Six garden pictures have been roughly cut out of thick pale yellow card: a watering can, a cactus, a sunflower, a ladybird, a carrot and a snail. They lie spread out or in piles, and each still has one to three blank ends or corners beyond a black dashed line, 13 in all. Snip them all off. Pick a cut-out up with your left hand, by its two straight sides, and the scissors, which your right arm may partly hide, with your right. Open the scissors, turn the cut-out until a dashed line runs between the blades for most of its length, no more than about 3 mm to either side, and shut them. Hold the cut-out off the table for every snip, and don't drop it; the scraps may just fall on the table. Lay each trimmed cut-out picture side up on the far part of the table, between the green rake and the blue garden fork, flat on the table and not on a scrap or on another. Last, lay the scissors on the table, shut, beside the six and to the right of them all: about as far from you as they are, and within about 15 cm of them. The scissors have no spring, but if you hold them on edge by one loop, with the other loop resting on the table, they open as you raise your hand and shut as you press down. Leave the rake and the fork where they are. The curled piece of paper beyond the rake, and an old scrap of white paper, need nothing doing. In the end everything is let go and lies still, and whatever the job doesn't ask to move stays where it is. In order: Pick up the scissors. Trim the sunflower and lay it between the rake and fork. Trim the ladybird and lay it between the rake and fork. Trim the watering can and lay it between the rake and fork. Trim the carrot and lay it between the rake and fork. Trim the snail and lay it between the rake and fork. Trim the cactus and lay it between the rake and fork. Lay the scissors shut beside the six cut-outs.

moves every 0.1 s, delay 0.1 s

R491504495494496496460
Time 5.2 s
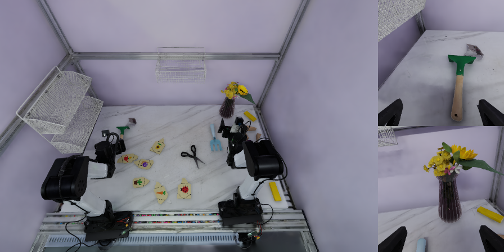C551 R558681408504500600599511496094 L392706388471537588596509527094

R483508491489492492460
R475511486484488489460
R471516484481486487466
R470525483477486485476
R471530483475486484493
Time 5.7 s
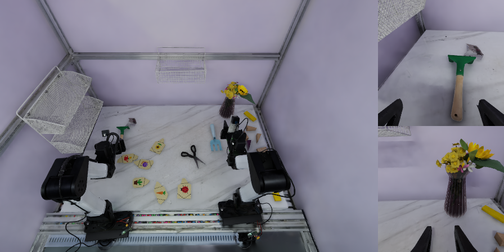C551 R551681404495511599600502505025 L392706388471537588596509527094

R471528484475485484500
R472524485476485485500
R472522484476485485500
R472522482476485485500
R473521480477486484500
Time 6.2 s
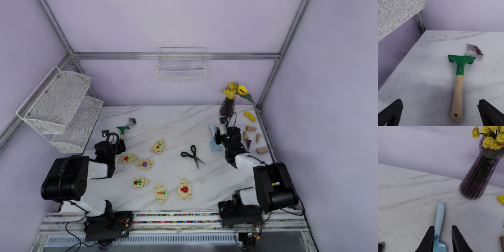C551 R540688399482539590596488525022 L392706388471537588596509527094

R474520478477486484500
R476519478478486485500
R477517478478486485500
R478520479478486484500
R478523478477486484500
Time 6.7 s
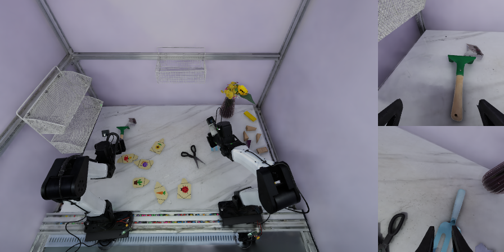C551 R528693393475563574587481546022 L392706388471537588596509527094

R479524477477487484500
R480523476478487484500
R480521476478487484500
R481521476478487483500
R482522477478487483500
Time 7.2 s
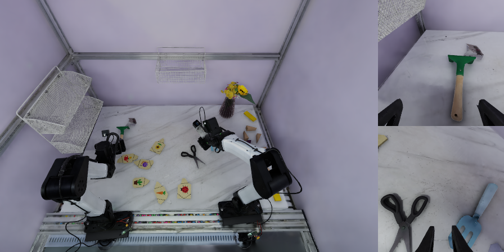C551 R516701387476583550573482566022 L392706388471537588596509527094

R483522476479487483500
R485522475479487483500
R485521475479487484500
R493515480484491487500
R495513480485491488500
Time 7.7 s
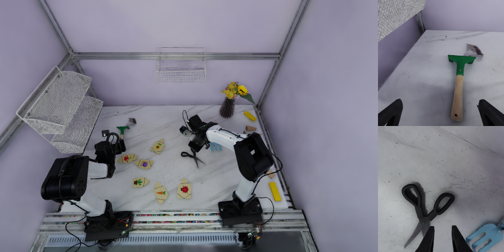C551 R506709381485595526558487581022 L392706388471537588596509527094

R496511480486492489500
R493511482486492489500
R495509484488493491500
R498508485489494492500
R500506486490495492500
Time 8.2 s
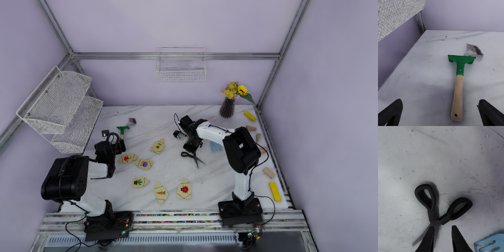C551 R501713378493599513549492587022 L392706388471537588596509527094

R499506486490495493500
R498506486490495493500
R499506486490495493500
R498506485490495494500
R500504486492495495500
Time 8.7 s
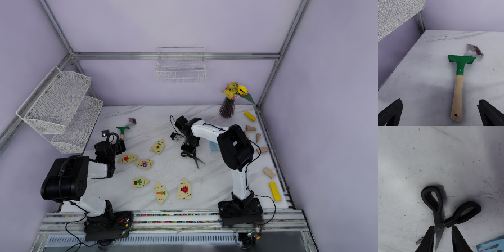C551 R499715376498600506545495589022 L392706388471537588596509527094

R502502487493496496500
R503501489494498496500
R503501491495498497500
R503501491495498497500
R503501491495498497500
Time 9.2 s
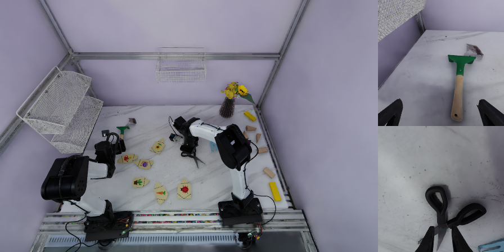C551 R499716375500600504543497590022 L392706388471537588596509527094

R502501492496499497500
R502501494497499498500
R502500496
hold
hold
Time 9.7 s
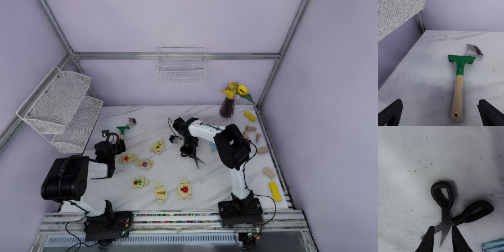C551 R499716373502600500541499591022 L392706388471537588596509527094

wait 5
R501506502500501501500
R504511503
R504516503
R505520501500502500500
R505518500
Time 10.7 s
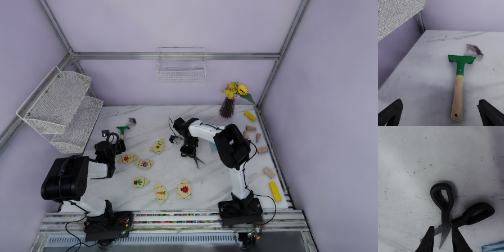C551 R499718373502600500541500591022 L392706388471537588596509527094

R503516500
R502514501
R503513500
R503514499
R504514499
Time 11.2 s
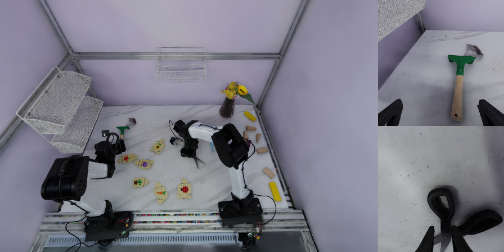C551 R499722373502600500541500591022 L392706388471537588596509527094

R504514499
R504514499
R504511499
R504508499
R504507499
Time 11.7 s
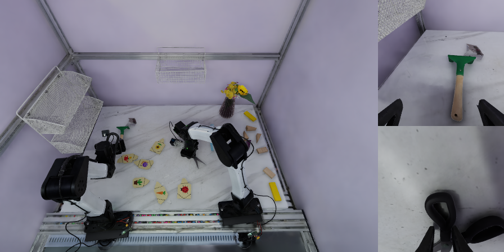C551 R499724373501600500541500591022 L392706388471537588596509527094

R504506499
R504505499
R502503500
R501502500
hold
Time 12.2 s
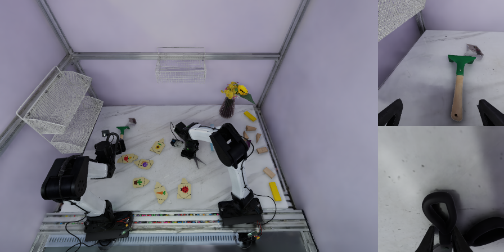C551 R500726373502600500542500591022 L392706388471537588596509527094

hold
R500501500500500500479
R501501500500500500479
R501501499500500499488
R501501499500500499488
